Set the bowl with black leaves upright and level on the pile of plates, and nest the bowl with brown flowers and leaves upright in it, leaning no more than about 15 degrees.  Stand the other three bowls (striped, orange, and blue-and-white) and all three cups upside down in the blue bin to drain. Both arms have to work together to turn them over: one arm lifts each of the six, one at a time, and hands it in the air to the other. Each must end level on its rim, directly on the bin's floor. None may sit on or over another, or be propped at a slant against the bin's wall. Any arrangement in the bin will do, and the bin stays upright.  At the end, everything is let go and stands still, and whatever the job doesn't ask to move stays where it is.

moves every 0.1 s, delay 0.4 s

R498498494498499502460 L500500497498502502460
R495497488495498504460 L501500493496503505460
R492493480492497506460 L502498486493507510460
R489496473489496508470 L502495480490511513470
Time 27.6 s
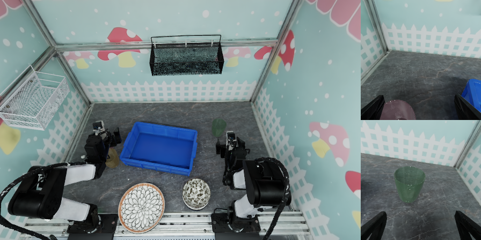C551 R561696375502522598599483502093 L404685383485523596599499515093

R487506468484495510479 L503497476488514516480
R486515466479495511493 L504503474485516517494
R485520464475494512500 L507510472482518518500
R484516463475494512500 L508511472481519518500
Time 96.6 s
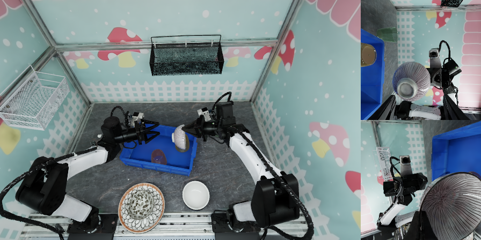C551 R500655361408531525529595491003 L475661366595507530507400500062

R498480505508496509498 L509495501502502499500
R498480504508496509498 L509494501502502499500
R499481502509495508498 L508494500502502499500
R500481498510495507498 L506494500502501499500
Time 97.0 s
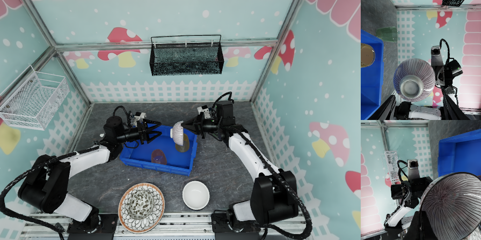C551 R499652364407525527523597490003 L477661366595507530507400501062

R500483496510495505498 L505495500
R500484495510495504498 L504495500
R500484495510495504498 L504495500
R500484495510495504498 L504495500
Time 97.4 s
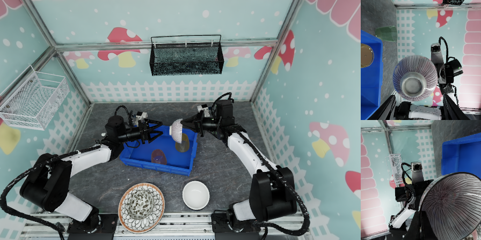C551 R499651367406521528518598488003 L478661367595507529507400501062

R500485495509495504498 L502497500
R500487496508496503498 L501498500
R500489497506497502498
R500492498504499501498
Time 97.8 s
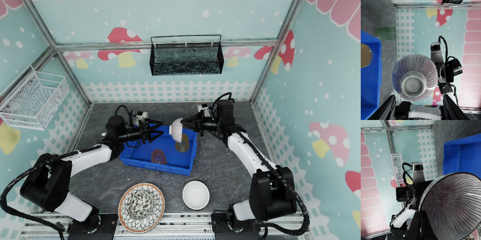C551 R499650366406519527517598490003 L479660367596507528507400500062

R500495499
R500497499
R500498499
hold
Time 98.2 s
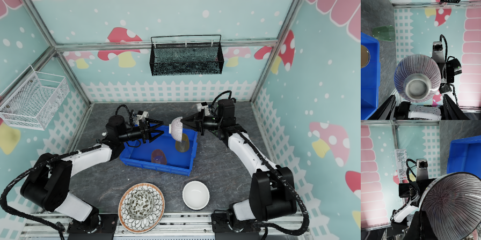C551 R499648366404515525514599495003 L479660367596506528507400499062

hold
R500502501
R500502501
R500502501
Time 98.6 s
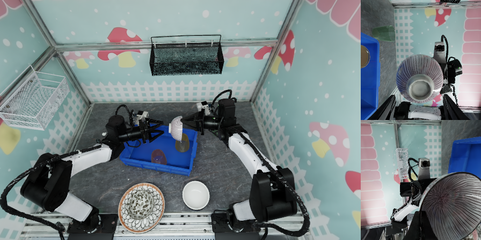C551 R499646365404514525514599497003 L479659367596506528507400499062

R500502501
R501502502
R501501502
hold
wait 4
